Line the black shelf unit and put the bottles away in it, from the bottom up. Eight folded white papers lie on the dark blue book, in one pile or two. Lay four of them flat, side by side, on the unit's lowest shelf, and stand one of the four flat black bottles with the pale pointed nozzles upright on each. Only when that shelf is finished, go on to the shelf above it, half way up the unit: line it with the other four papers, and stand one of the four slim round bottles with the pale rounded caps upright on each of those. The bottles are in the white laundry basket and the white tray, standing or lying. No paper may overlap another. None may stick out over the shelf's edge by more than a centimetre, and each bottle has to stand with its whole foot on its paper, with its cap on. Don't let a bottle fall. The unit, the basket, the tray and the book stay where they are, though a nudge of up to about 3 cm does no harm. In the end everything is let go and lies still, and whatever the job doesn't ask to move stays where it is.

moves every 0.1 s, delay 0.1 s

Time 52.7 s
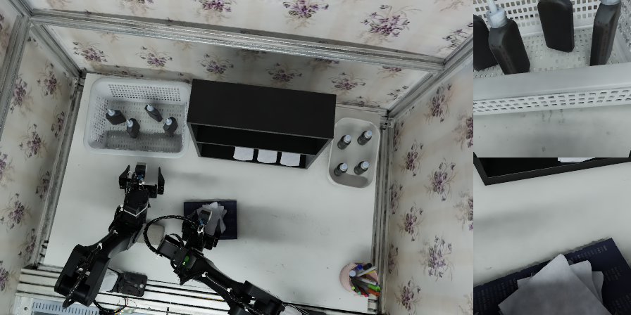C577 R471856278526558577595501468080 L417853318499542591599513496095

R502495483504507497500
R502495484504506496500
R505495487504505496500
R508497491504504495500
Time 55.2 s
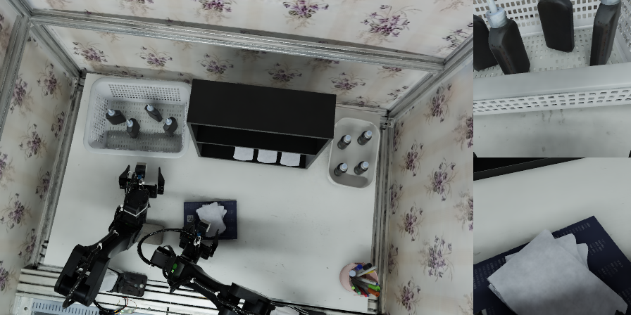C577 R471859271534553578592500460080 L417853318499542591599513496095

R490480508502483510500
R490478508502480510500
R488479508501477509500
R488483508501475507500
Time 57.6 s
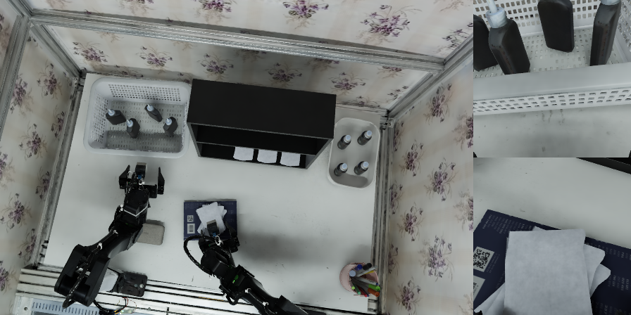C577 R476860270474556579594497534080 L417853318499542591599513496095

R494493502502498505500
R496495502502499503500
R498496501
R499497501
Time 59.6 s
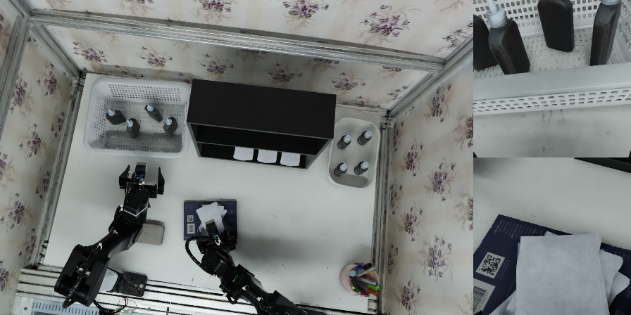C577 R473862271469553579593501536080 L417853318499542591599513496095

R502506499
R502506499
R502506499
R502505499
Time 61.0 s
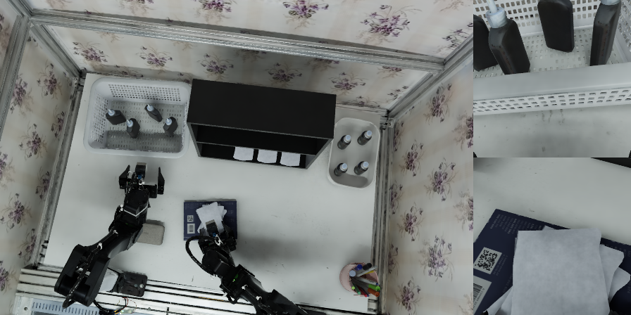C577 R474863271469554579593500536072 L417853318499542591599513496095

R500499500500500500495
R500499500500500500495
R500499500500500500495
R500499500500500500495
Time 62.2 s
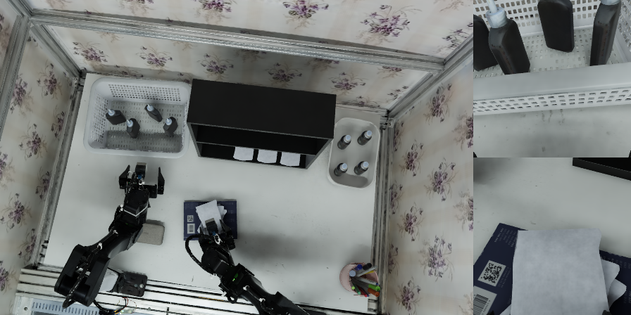C577 R473858273470552580594502535065 L417853318499542591599513496095

R509490542499515498500
R511499542497516496500
R513504541497515496500
R512504541497515496500
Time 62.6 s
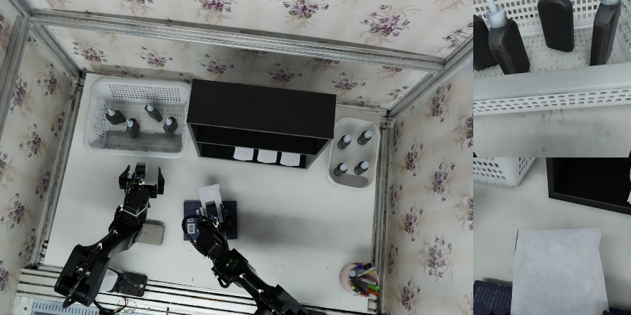C577 R473854287480551584598502522065 L417853318499542591599513496095

R512504542498515497500
R511505542498515497500
R511506542499515497500
R512507541499515497500
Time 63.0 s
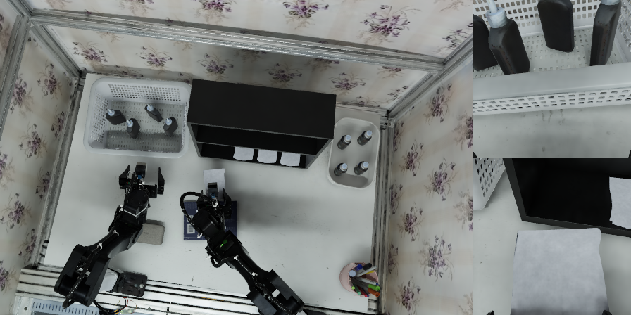C577 R475854301492553585600501508065 L417853318499542591599513496095

R510509540499513498500
R509509537499512498500
R507508526499509499500
R505507521499507499500
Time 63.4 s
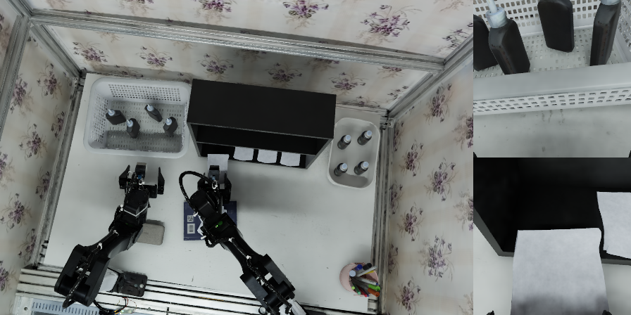C577 R476856313501553585600501498065 L417853318499542591599513496095

R503507519500506499500
R502506520500505499500
R503506518500505499500
R504505513500505499500
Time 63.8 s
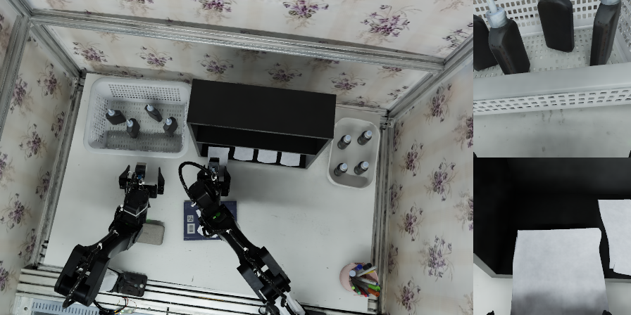C577 R476858321505554584600501494065 L417853318499542591599513496095

R504504511500504499500
R503504509500503499500
R504505510500503499500
R504505511
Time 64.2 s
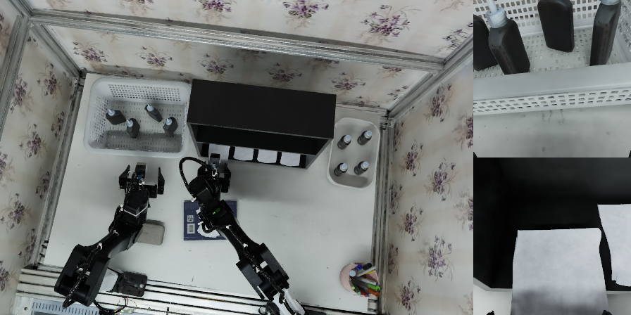C577 R477859324506553584600501492065 L417853318499542591599513496095

R503505511
R502505508
R501504505
R500504503
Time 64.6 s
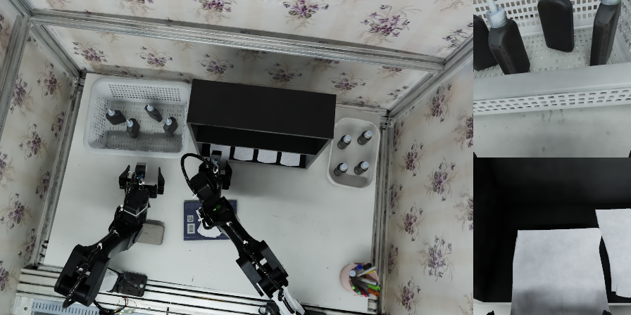C577 R478859326507553584600502491065 L417853318499542591599513496095

R500503503
R500503503
R501503502
R501502500
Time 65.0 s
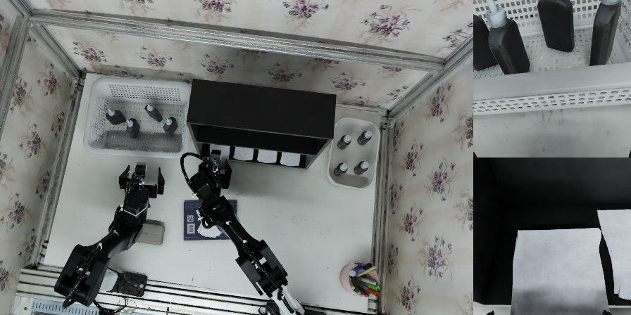C577 R477860327507553584600501491065 L417853318499542591599513496095

hold
hold
hold
hold
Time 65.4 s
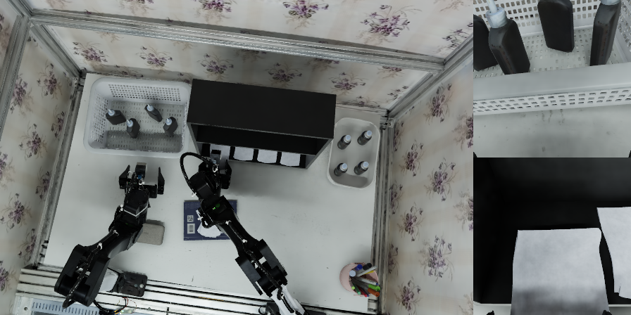C577 R477860327508554584600501490065 L417853318499542591599513496095

hold
hold
hold
hold
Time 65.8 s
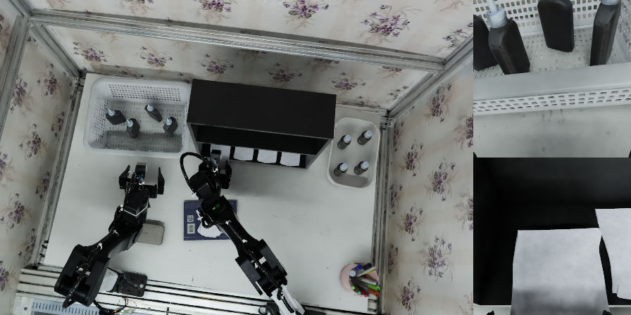C577 R478860327508554584599500490065 L417853318499542591599513496095

R500501505
R501503511
R502505519
R505508521
R504507516
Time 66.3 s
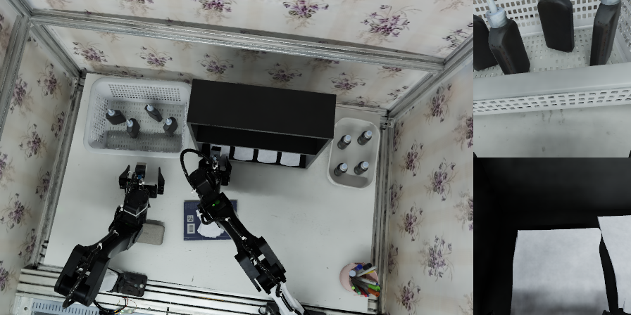C577 R478861331509552585599501488065 L417853318499542591599513496095

R502507513498498499500
R498506511498497500500
R497506511499497500500
R497507508499496500500
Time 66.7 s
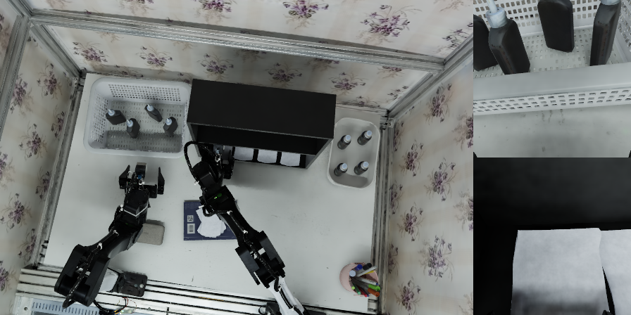C577 R480862337511552585599500487065 L417853318499542591599513496095

R497507506498496500500
R498507506499497501500
R497506506499497501500
R496508505499497501500
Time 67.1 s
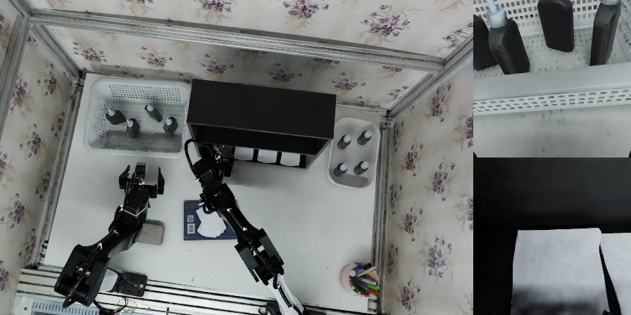C577 R480864338511553584599499487065 L417853318499542591599513496095

R496507504499497501500
R496505503500497502500
R496502502500497502500
R496500502500497502500
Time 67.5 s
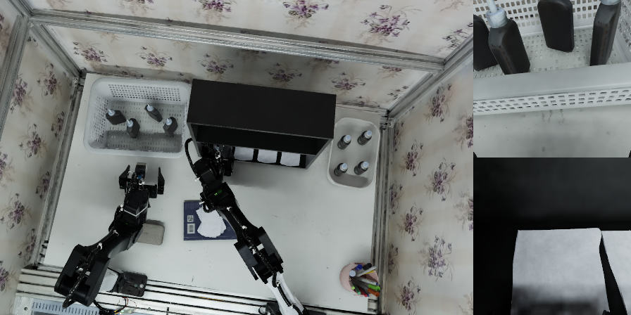C577 R480866339511553584599498488065 L417853318499542591599513496095

R496500502500497502500
R495500501500498502500
R496499501
R497499501
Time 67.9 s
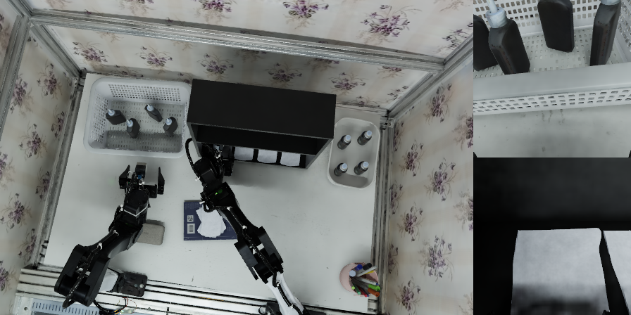C577 R480866339510554584599499489065 L417853318499542591599513496095

R497499501
R498499501
hold
hold
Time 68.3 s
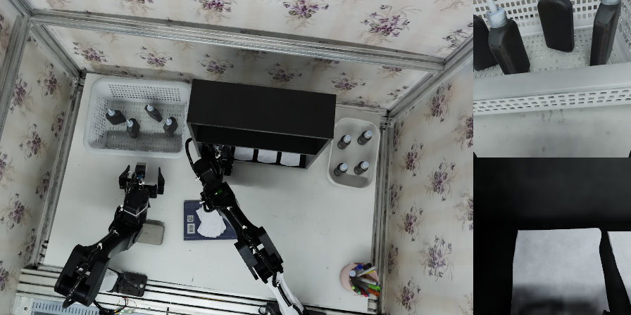C577 R479866339509554584599500490065 L417853318499542591599513496095

hold
hold
R501500500500500500514
R501500500500500500508
hold
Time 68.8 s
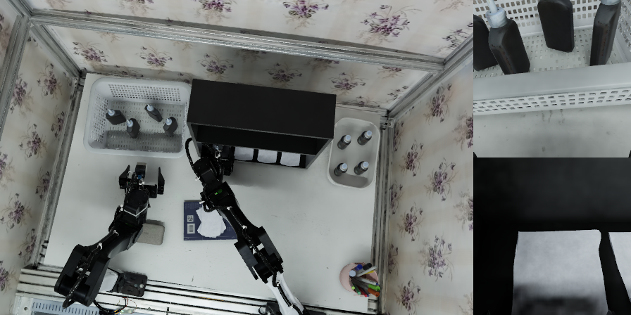C577 R479866340509554584599500490073 L417853318499542591599513496095

hold
hold
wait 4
R500496500501500500500 L502496497499501500500
R499491500 L504492494497502500500
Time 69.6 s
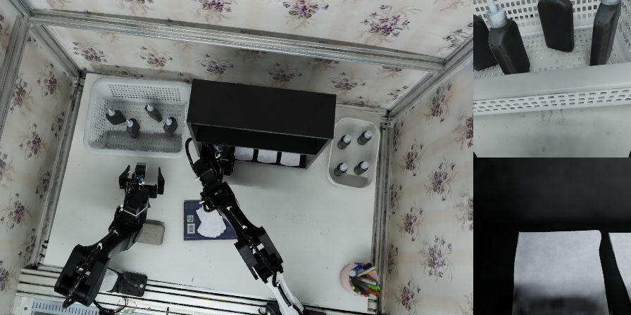C577 R479866340509554584599500490074 L417853318499542591599513496095

R499482501503500502500 L506484493496503499500
R499473502504500502500 L509477494496505498500
R496472487502500501500 L509474499495506497500
R493471473500499499500 L508476501492506498500
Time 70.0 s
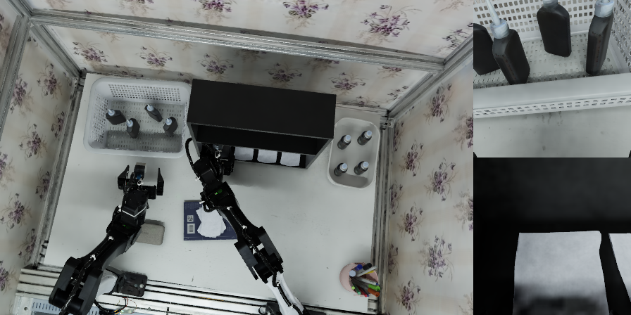C577 R479866340508553584599500490074 L418847317501543590599512493095

R492466468502498500500 L510480506489509498495
R487460469506498503500 L511483510488510498495
R494460477510495505500 L512490517486512498486
R505462486513492507500 L515496522485514499489
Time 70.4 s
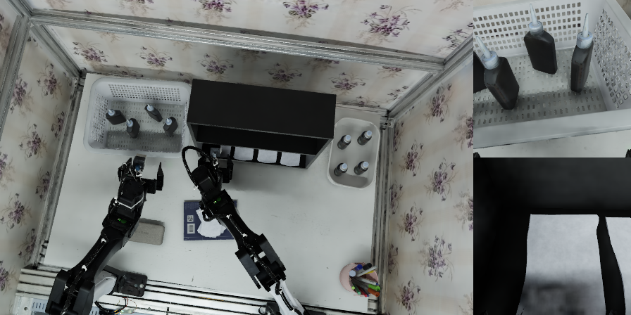C577 R477862331505554584600500494074 L421838321509547588599508486088

R516466485513489506500 L516505528484515500484
R519467484513486505500 L516510530484515500489
R521465481513484505500 L516513530486516500485
R519463479514482505500 L515513530487516500490
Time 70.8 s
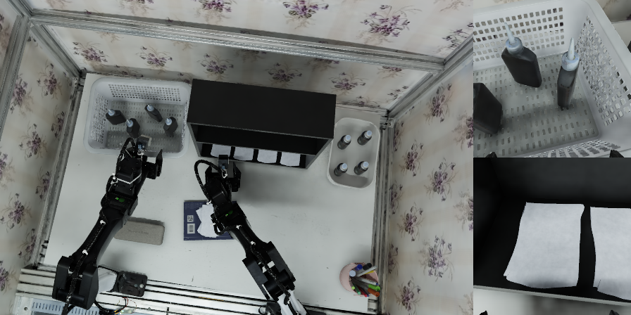C577 R484861323496550586600503503074 L425836332520557580596504474067

R518464477514481504500 L514514530489515501484
R519465476514481504500 L514514531490515502489
R518467475514480503500 L514519526491516503494
R518469474514480503500 L513524522491518503500
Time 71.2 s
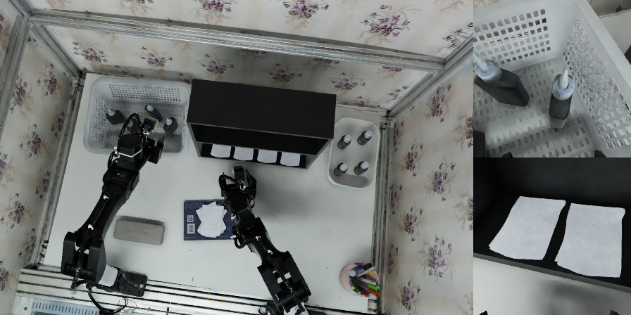C577 R495858315482544588598505517074 L429839344529564571592501462049

R518470473514480503500 L510528512492517503500
R517470472514479503500 L507527505493516503500
R517471471514479502500 L505518499495512502500
R516472470514479502500 L503508499497508501500
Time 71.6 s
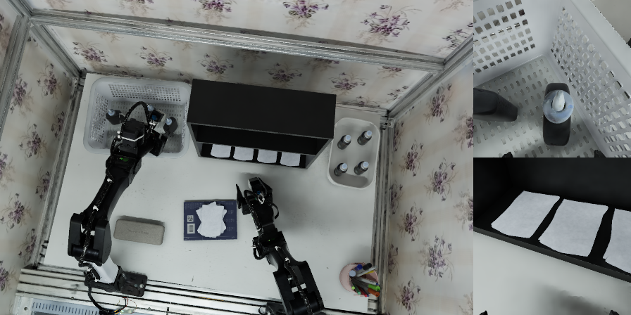C577 R505855306468538587595506532074 L431847349536570562586501449049

R515474469514479501504 L502502500498505500500
R514476467514478501500 L501501501499503499500
R517481469512480501500 L500502501
R516485472510482501500 L499503501
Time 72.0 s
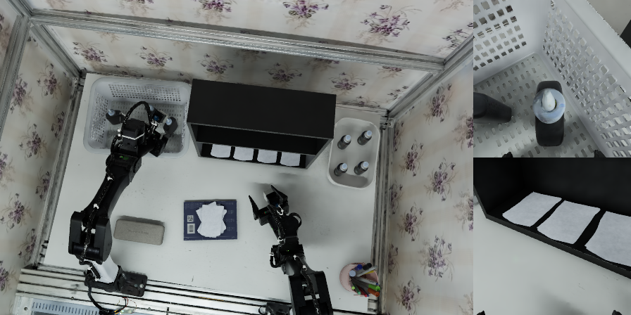C577 R516853298456531584589505545077 L432847349538571560584501445049

R509487478509485500500 L499503501
R505488480508487500500 L500502501
R502488481507488500500
R504489482507489500500
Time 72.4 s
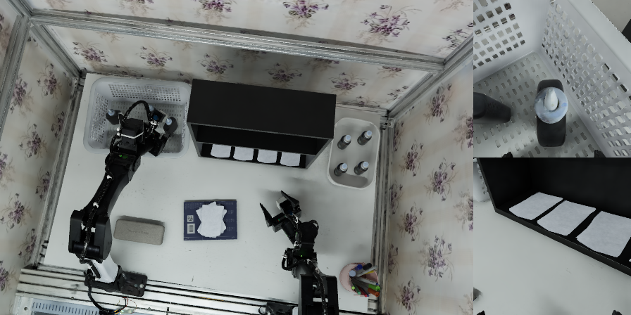C577 R523852293448527581585504553077 L432848349539571558583500444049

R505489484506491500500
R502491486505492500500
R499491486505492500500
R499491487505493500500
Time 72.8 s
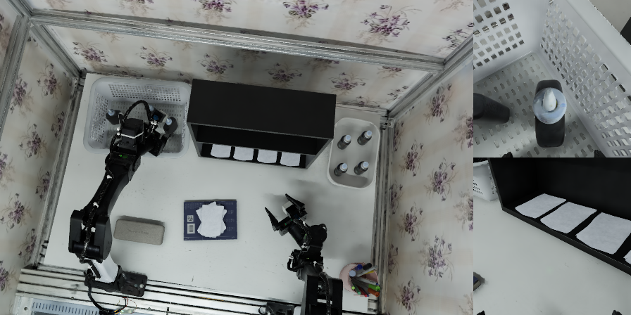C577 R527851290444524579582503557077 L432848349539571558583500444049

R499491487505493500500
R500491487505493500500
R500492487504494500500
R498493489504495500500
